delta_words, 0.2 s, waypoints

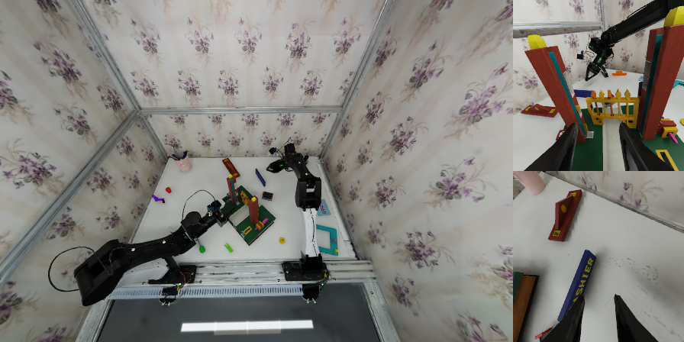R 87 795 698, -64 69 33, 66 29 69, 33. L -128 697 379, 71 8 70, 69 15 -71, 49. Camera 883, 0 76 65, 100 0 0

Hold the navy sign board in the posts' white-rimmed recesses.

R left 14 down 2 near 2 tipaway 1 cw 5 tipright 3 open 1 L right 1 tipaway 0 open 1
